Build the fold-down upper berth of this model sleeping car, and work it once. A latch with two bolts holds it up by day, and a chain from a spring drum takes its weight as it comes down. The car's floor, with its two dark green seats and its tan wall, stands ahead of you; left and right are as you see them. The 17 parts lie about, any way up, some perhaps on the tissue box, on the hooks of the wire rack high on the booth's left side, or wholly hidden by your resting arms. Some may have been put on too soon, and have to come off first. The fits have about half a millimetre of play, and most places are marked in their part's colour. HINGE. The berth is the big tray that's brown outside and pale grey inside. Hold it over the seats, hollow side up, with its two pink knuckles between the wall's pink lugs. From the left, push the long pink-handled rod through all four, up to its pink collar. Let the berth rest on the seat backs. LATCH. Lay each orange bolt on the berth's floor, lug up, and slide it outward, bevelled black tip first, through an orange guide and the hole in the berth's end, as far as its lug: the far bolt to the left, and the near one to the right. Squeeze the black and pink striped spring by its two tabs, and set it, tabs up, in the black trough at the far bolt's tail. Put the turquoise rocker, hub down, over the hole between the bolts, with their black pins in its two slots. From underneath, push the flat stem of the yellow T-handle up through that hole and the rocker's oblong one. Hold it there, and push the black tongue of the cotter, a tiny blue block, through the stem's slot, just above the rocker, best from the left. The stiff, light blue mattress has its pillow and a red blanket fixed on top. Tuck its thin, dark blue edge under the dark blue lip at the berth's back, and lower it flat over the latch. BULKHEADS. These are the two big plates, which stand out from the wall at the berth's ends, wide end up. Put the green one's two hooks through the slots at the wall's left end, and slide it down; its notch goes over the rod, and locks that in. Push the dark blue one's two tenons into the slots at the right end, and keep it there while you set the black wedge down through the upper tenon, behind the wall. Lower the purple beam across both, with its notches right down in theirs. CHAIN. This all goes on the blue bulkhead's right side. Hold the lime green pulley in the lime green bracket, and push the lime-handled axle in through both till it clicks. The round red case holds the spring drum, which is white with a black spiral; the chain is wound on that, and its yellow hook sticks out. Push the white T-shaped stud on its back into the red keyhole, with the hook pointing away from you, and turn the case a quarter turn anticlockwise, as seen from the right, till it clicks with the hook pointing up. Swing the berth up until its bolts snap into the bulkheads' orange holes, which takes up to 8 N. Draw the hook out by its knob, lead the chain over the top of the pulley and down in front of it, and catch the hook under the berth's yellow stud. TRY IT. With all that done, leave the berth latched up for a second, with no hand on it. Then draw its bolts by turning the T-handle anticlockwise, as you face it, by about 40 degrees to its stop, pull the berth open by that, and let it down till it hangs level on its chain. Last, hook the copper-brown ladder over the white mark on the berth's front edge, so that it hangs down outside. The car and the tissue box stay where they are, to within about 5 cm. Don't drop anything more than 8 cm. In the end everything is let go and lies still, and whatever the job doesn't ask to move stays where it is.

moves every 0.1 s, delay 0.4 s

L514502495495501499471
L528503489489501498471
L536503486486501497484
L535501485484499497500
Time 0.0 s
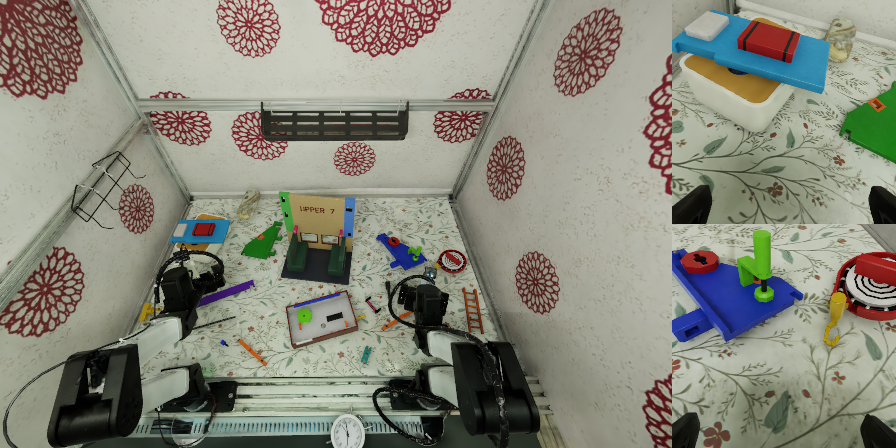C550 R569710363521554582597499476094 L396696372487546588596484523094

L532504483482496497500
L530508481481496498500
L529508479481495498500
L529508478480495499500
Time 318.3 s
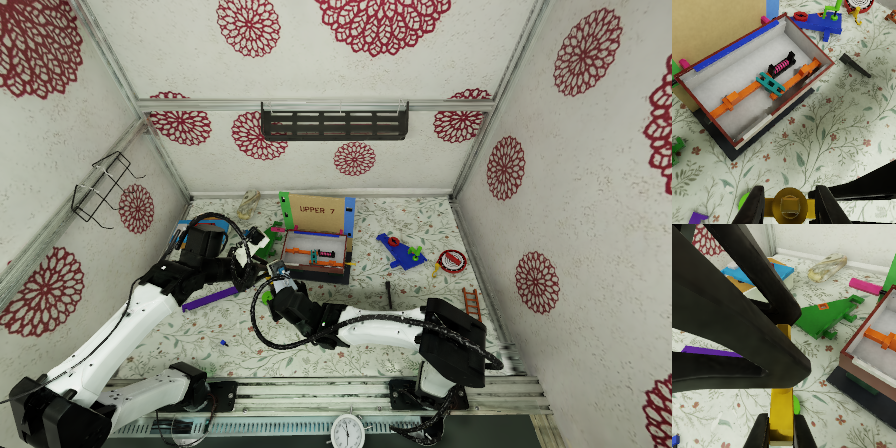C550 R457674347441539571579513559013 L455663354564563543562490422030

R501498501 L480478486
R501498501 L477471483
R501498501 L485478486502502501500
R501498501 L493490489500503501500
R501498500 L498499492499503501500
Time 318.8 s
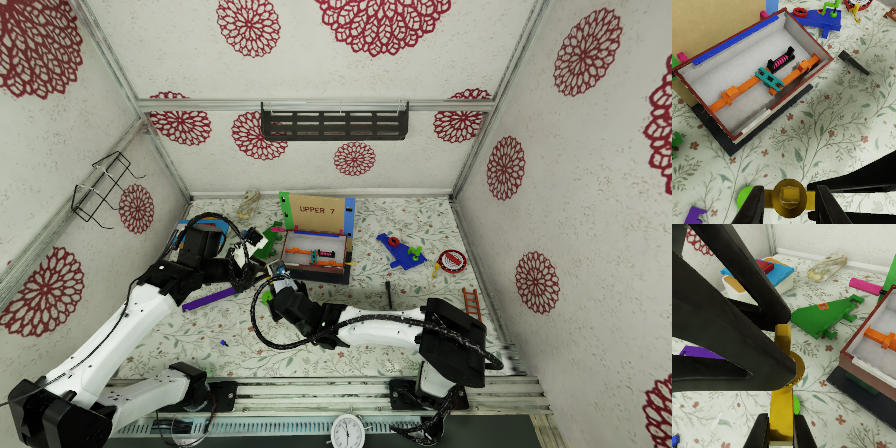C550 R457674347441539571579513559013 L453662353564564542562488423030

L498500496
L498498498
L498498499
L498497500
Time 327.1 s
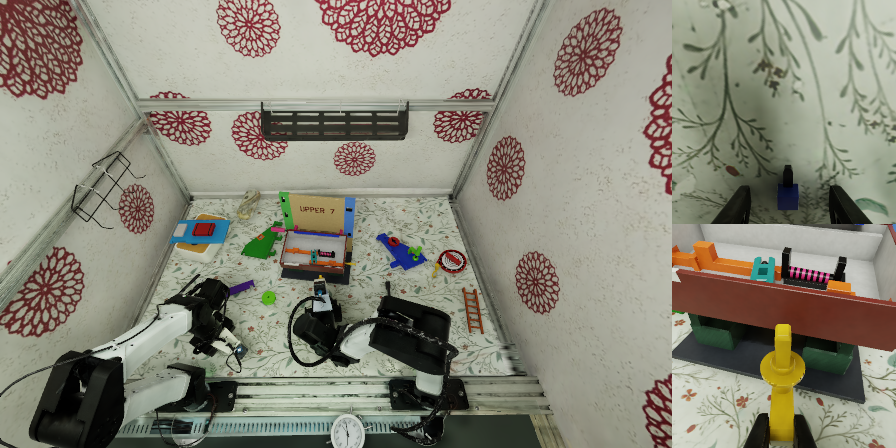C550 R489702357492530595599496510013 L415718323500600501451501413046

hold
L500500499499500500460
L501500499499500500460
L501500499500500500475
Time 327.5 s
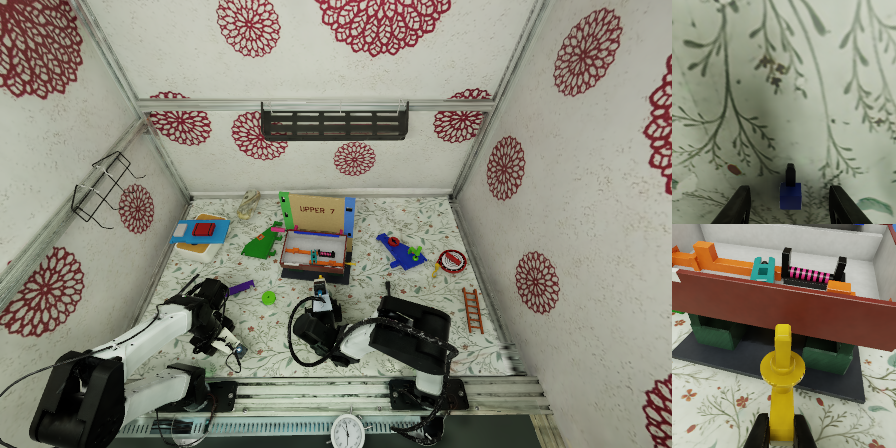C550 R489702357492530595599496510013 L415719323500600501451501413046

L501499499500500500490
L501499499500500500490
L500499499500500500490
hold
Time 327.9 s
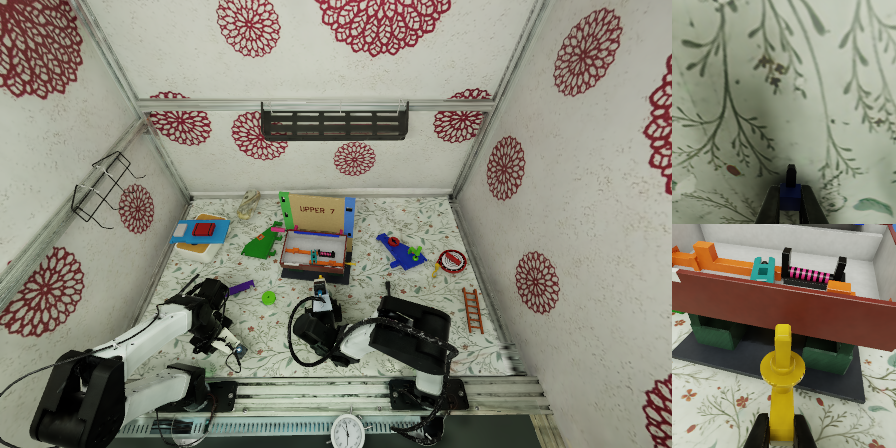C550 R489702357492530595599496510013 L415719323500600501451501413011

hold
hold
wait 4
L500489500
L500478500
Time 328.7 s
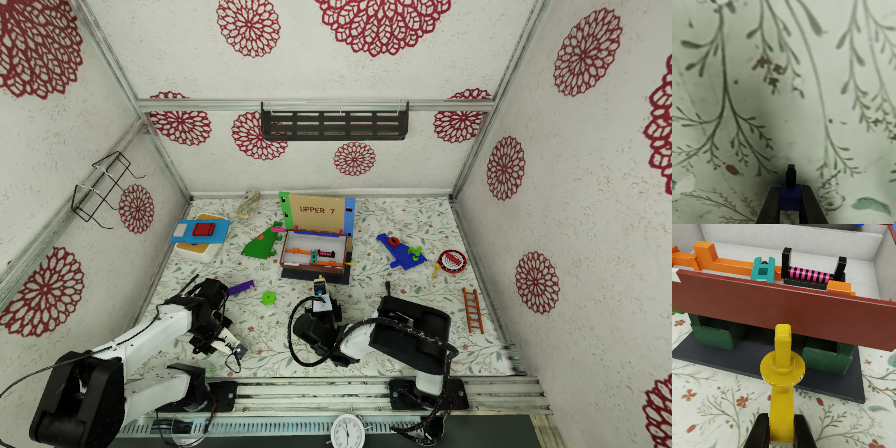C550 R489702357492530595599496510013 L415718323500600501451501413011

L501467502
L501462503
L500473500
L500486496
L500495496
L500496500
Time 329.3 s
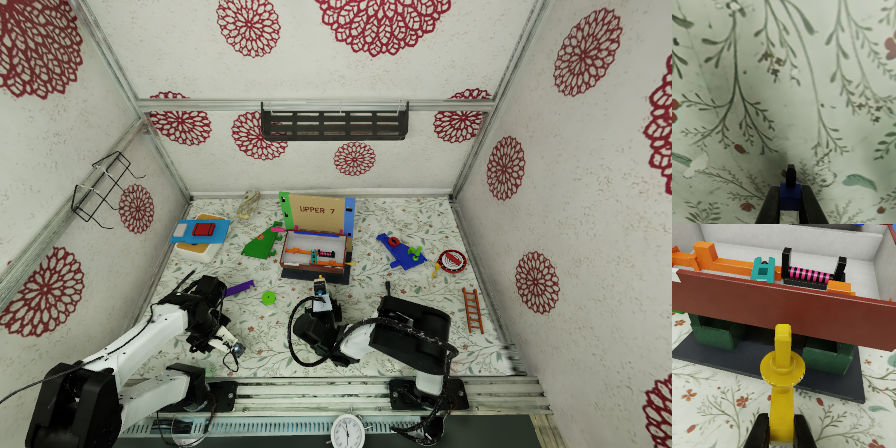C550 R489702357492530595599496510013 L415712323500600502451502413011

L501496503
L501496504
L502497504
L501498503
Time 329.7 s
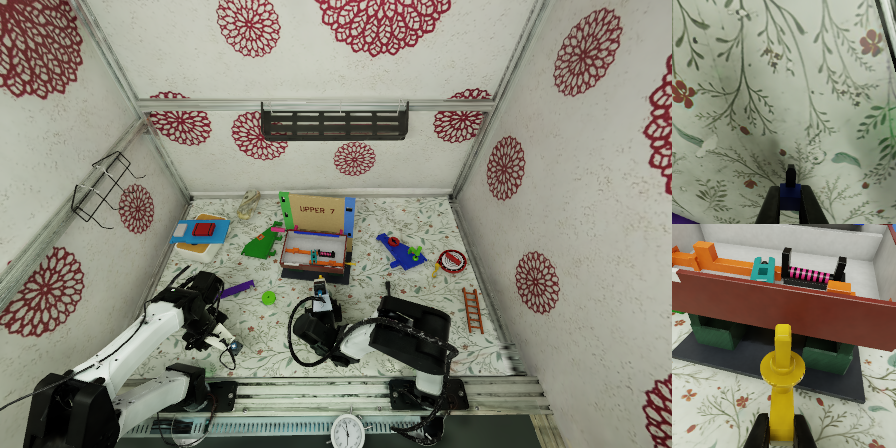C550 R489702357492530595599496510013 L415708322500600501451500413011

L501499502
hold
hold
hold
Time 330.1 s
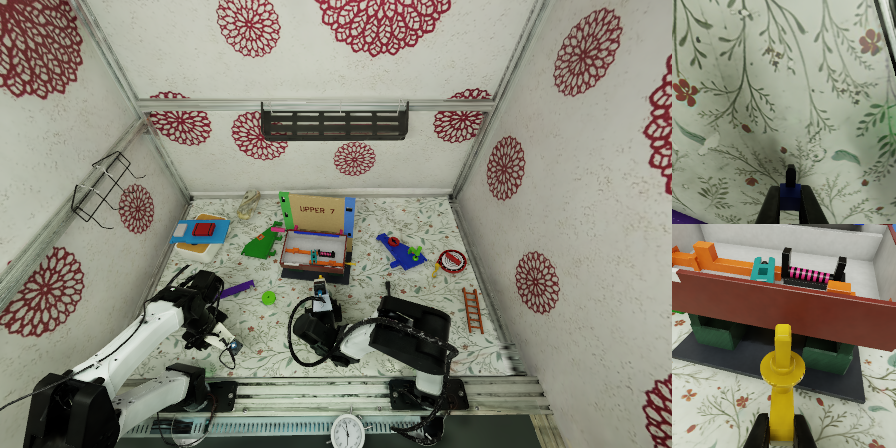C550 R489702357492530595599496510013 L415707322500600501451500413011

hold
L509503513500494500490
L518505525500488500490
L520506530502486500490
L522507535503483501490
L523506537505480501490
L522505536505482501490
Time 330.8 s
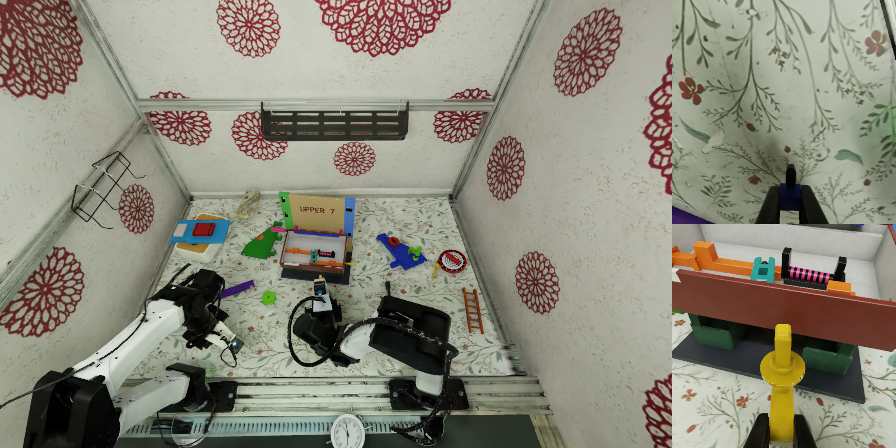C550 R489702357492530595599496510013 L416707324499600500453500412011

L519507534505482501490
L515508529505484501490
L513508526504486502490
L511507522504489502490
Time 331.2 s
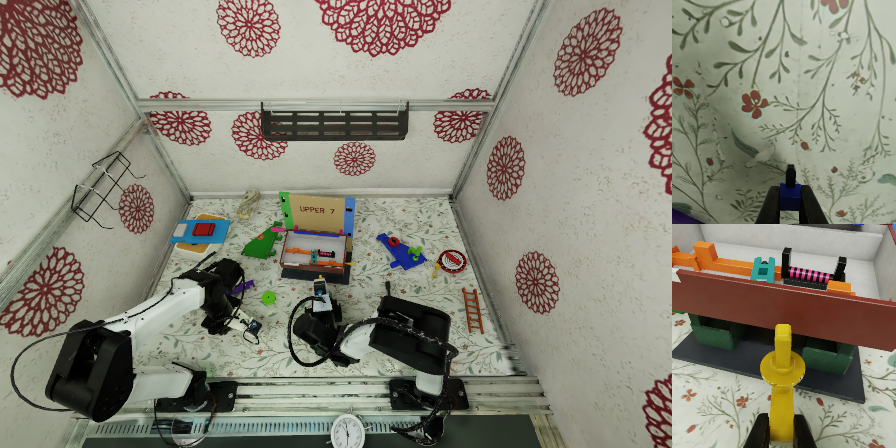C550 R489702357492530595599496510013 L423710333499600497465497406011

L507505517504492502490
L503507512503494502490
L500509508503497502490
L499510506502498502490
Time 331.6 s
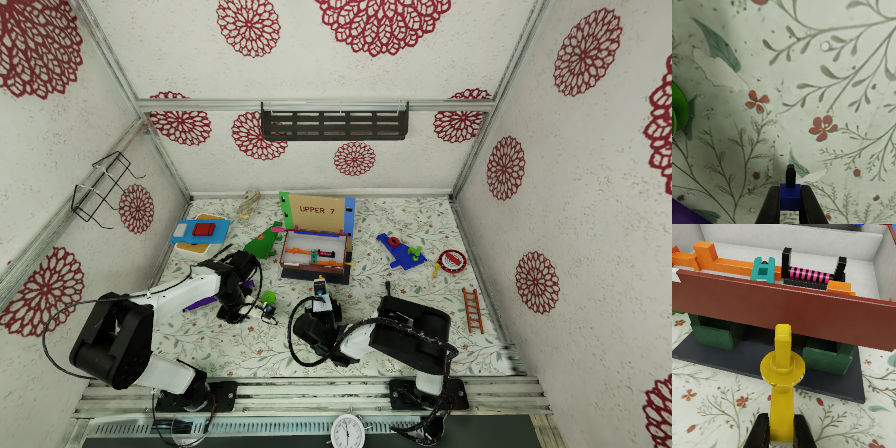C550 R489702357492530595599496510013 L429712341499600499480498402011

L499511505502499502490
L498512503
L498513501
L497513500
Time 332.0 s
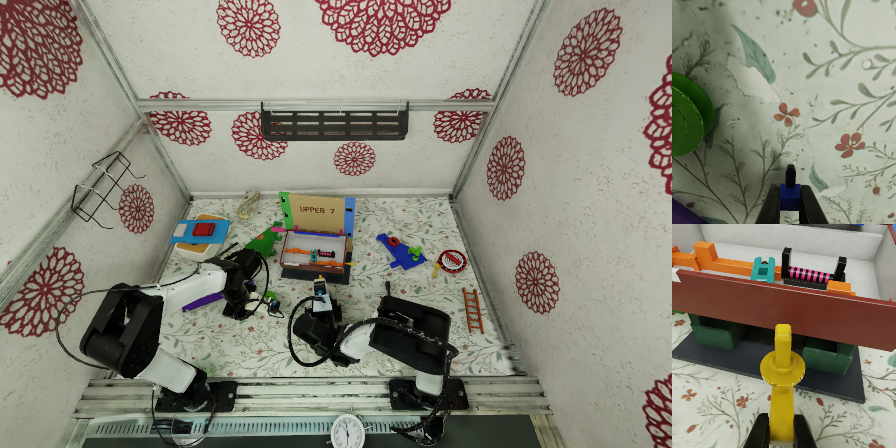C550 R489702357492530595599496510013 L431714344499600500485499401011

L496511498
L496509497
L496507497
L496507497
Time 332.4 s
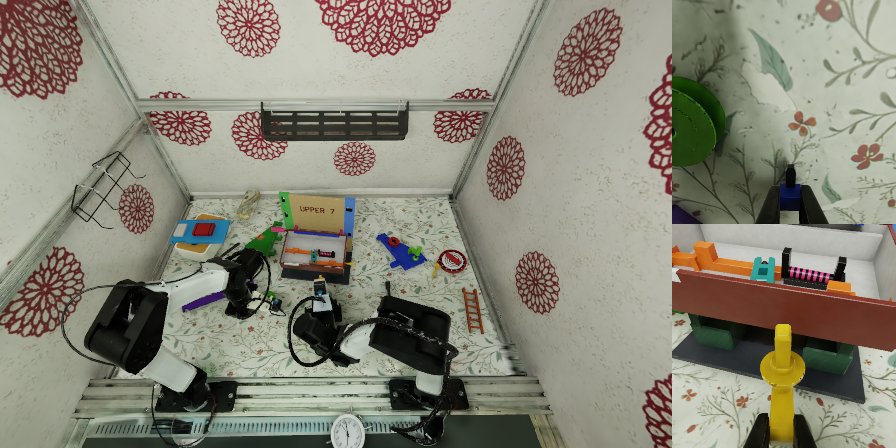C550 R489702357492530595599496510013 L431716345499600501486501401011

L495506496
L495506496500501503490
L496505497
L498503499
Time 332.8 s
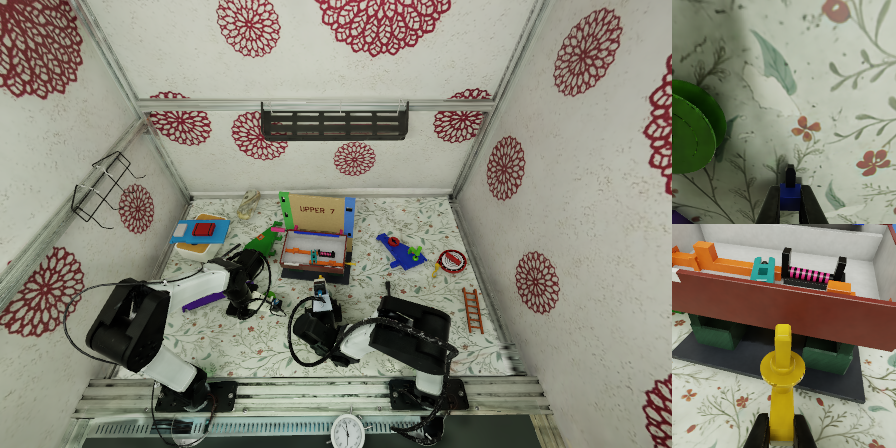C550 R489702357492530595599496510013 L431717346499600501487501401011

hold
hold
hold
hold
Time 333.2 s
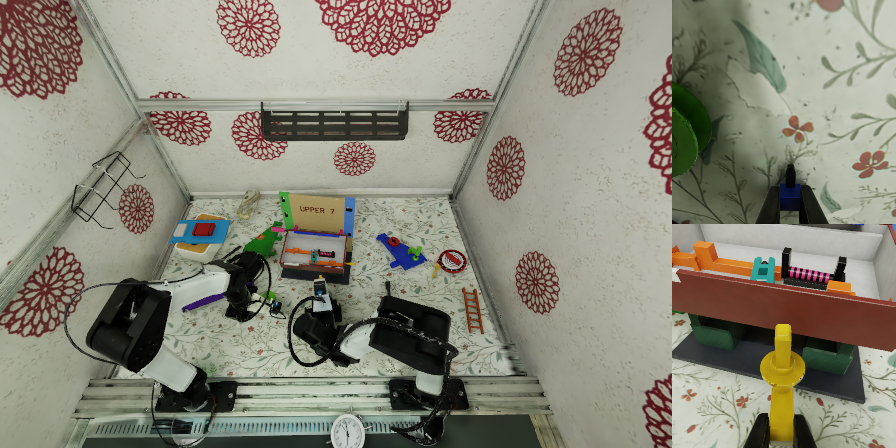C550 R489702357492530595599496510013 L431718345497600501486501401011

L500500499500500500536
L500500499500500500536
L500500499500500500526
hold
hold
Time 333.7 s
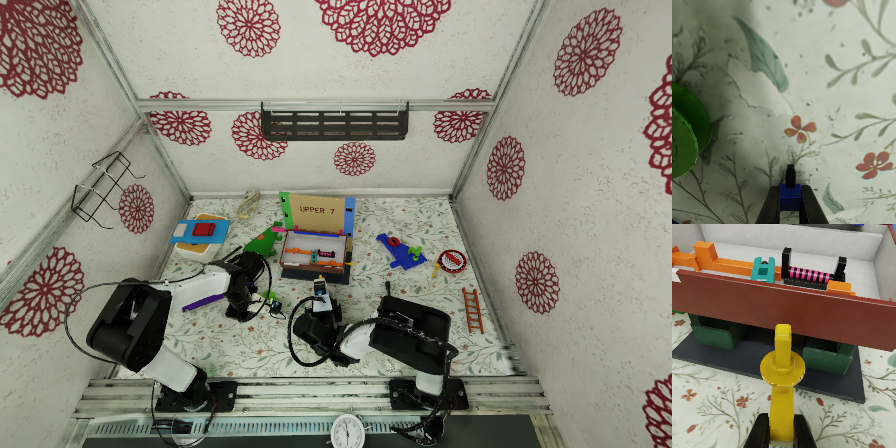C550 R489702357492530595599496510013 L430718345497600501486501401016

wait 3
L499487501500500497500
L497476501499500494500
L495473501498500487500
L495475504498501480500
L495481502497502476500
L498485500497504474500
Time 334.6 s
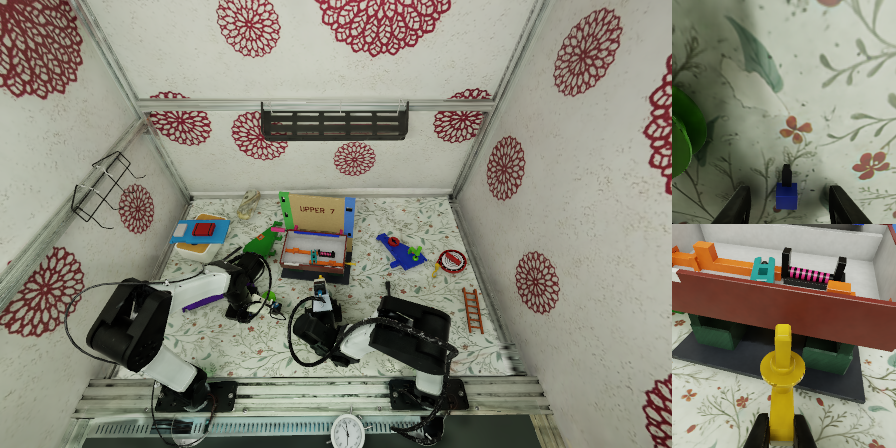C550 R489702357492530595599496510013 L430718344497600501486500401046

L501484500497506473500
L502483501498506472500
L502482502499506471500
L502483503499506471500
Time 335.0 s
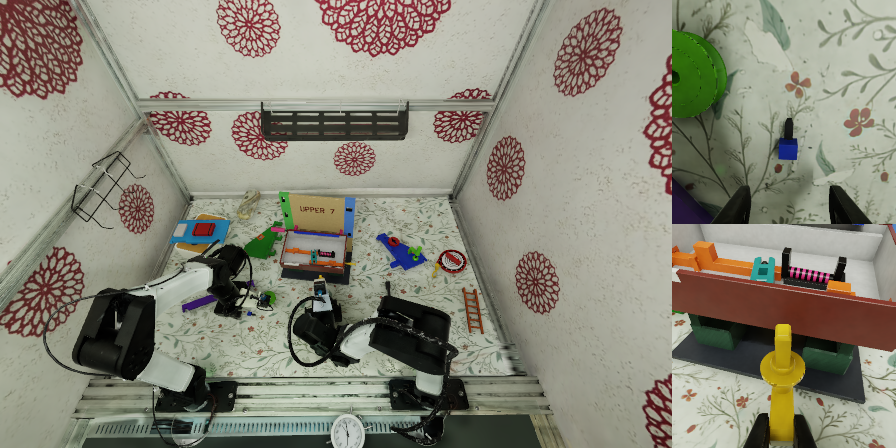C550 R489702357492530595599496510013 L426713345512599499490500401046

L505486501499505478500
L508488500500505484500
L509489500501504490500
L507490502501503492500
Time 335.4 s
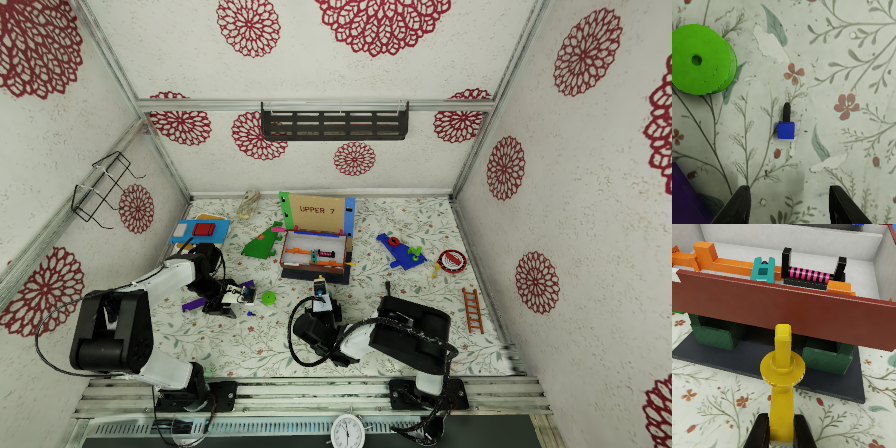C550 R489702357492530595599496510013 L423710345534594495489499401046

L505492503501501494500
L504492503500501495500
L503494502500500496500
L502497501
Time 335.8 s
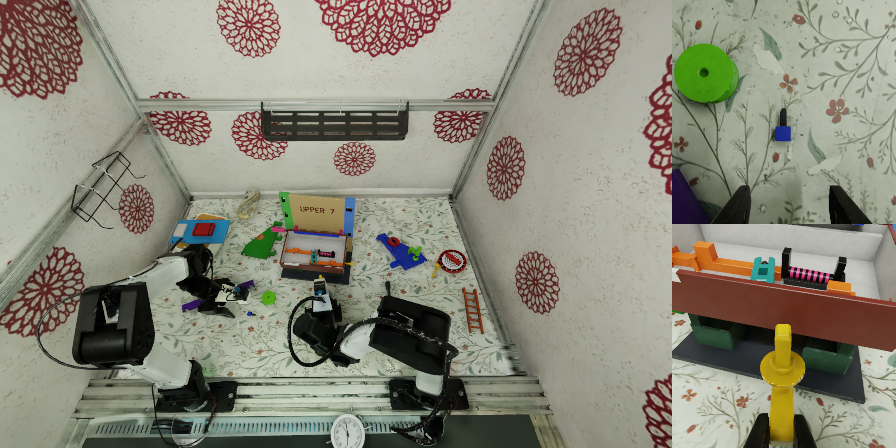C550 R489702357492530595599496510013 L423709345545589493486500401046

hold
hold
hold
hold
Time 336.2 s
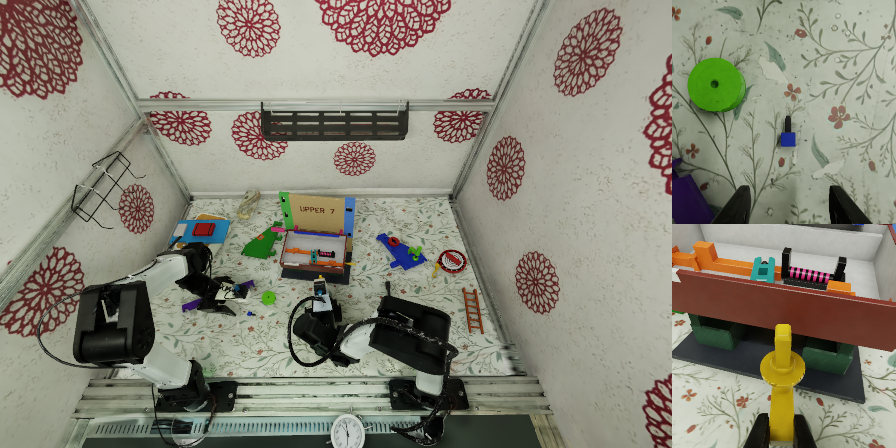C550 R489702357492530595599496510013 L424707345548587493484501401046

hold
L504509500
L508517500
L511521499500499500500
L512522498
L511518500
L510515502
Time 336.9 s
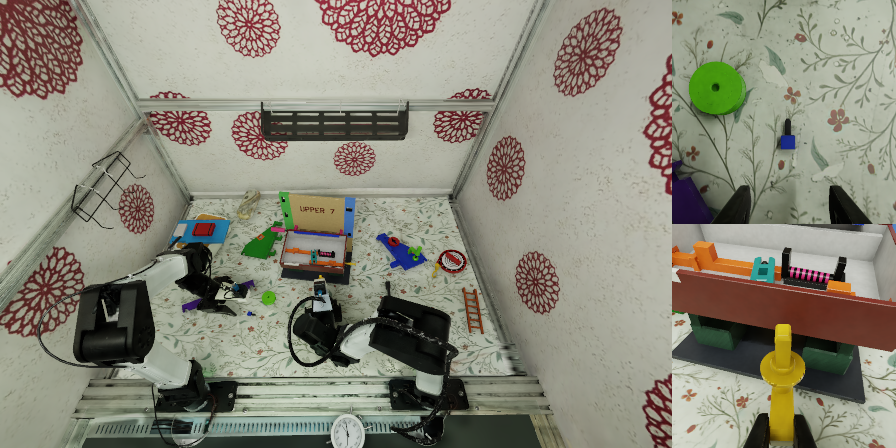C550 R489702357492530595599496510013 L424708346549587493485501401046

L509513501
L508512499
L508512499
L508512498
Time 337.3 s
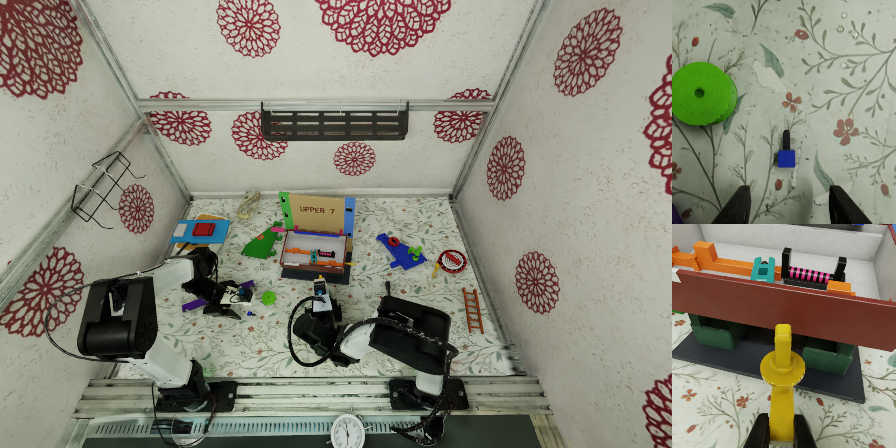C550 R489702357492530595599496510013 L427713345549587493485500401046

L508512498
L506509498
L505507498
L504505498
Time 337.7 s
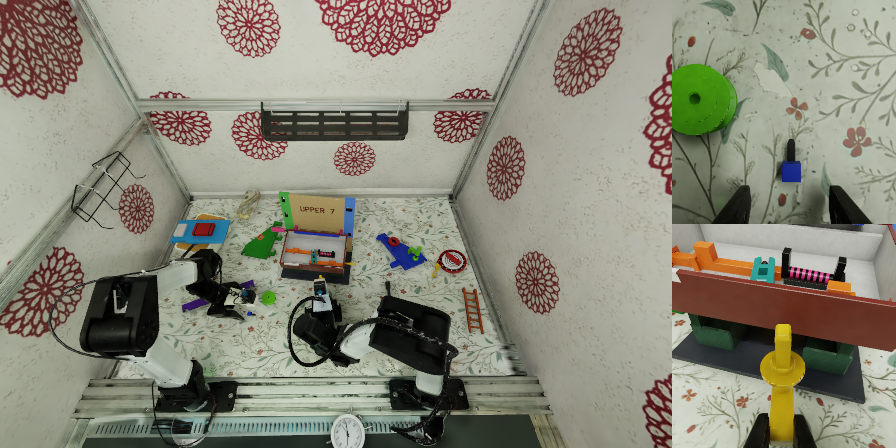C550 R489702357492530595599496510013 L428716345549587494485501401046

L504504497
L504504496
L504504496
L503503497
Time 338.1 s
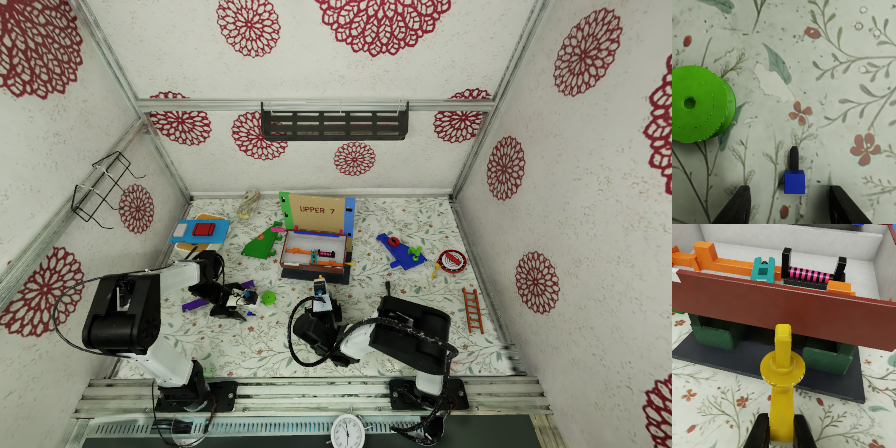C550 R489702357492530595599496510013 L429717346549587494486501401046

L502502499
hold
hold
hold
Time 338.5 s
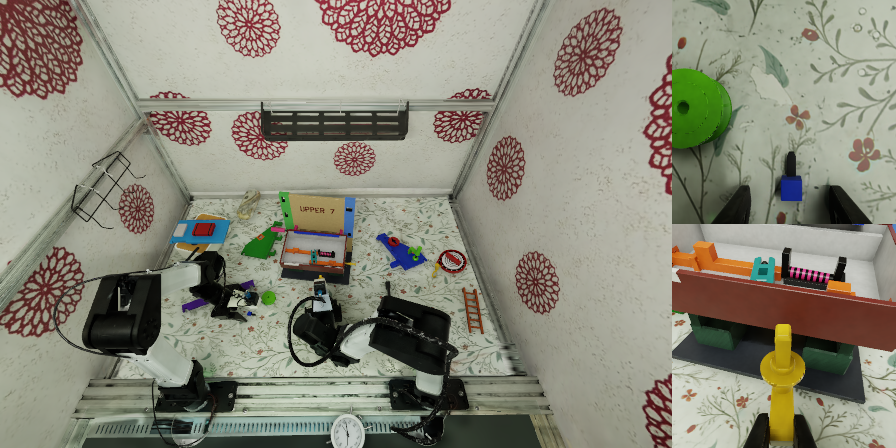C550 R489702357492530595599496510013 L430718345549587494486501401046

hold
L500500499500500500460
L500500500500500500460
L499500500500500500475
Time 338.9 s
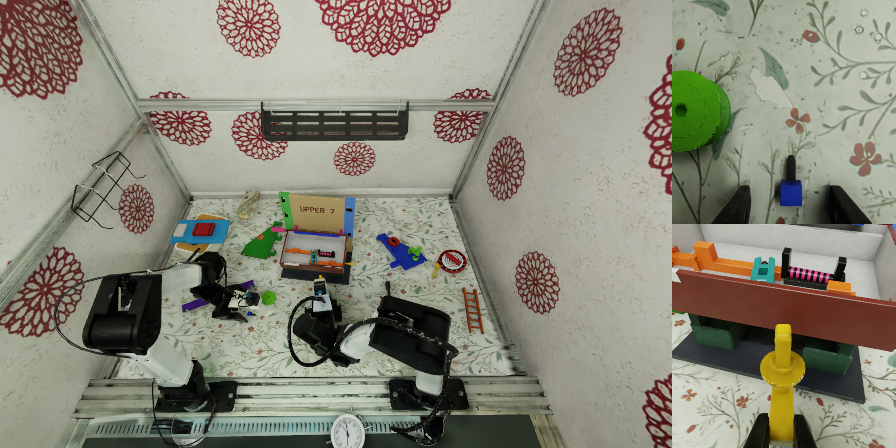C550 R489702357492530595599496510013 L430718345549587494486501401046

L499500500500500501490
L499500501500500501490
L499500500500500501490
hold
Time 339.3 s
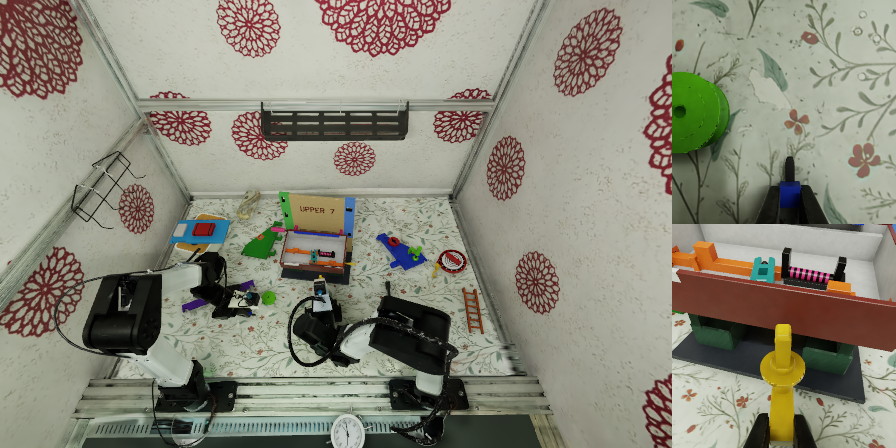C550 R489702357492530595599496510013 L430718345550587494486501401011

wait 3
L499488500
L499477500
L499466501
L499459503
L499470500
L499483496
L499493495
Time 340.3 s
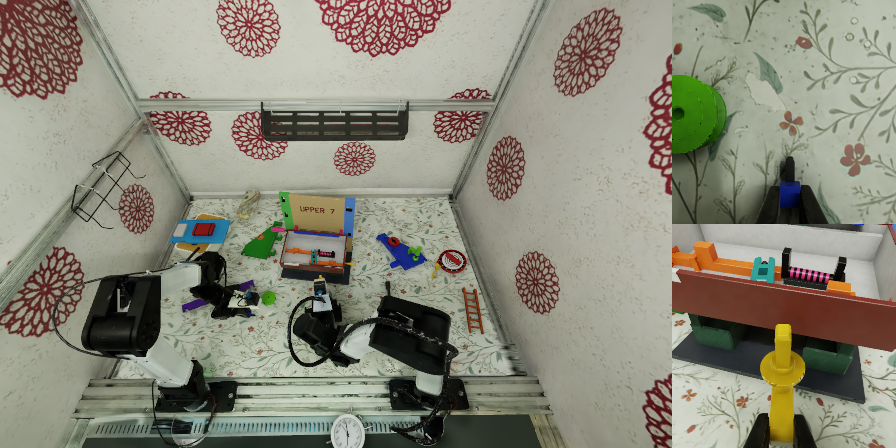C550 R489702357492530595599496510013 L431716344549587493486500401011

L499495497
L499495500
L499495502
L499496503
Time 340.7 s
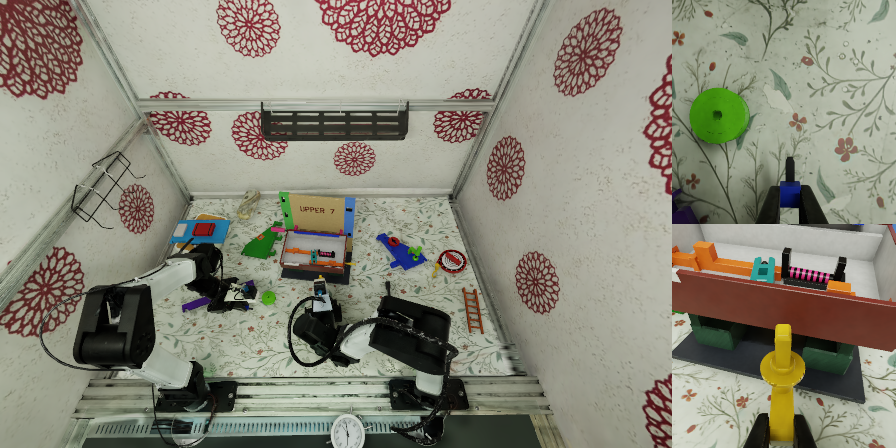C550 R489702357492530595599496510013 L430708345549587494486501401011

L499497503
L499499502
hold
hold
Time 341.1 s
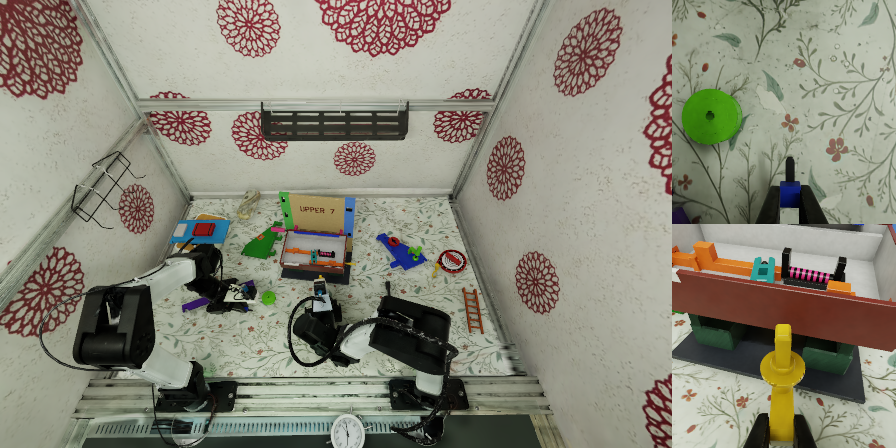C550 R489702357492530595599496510013 L430708344549587493486499401011

hold
R496506500 L507491510502498501490
R491512500 L514481519503497502490
R487516500 L521473526504495502490
R489511500 L516479520502495501490
R490508500 L517479513501493501490
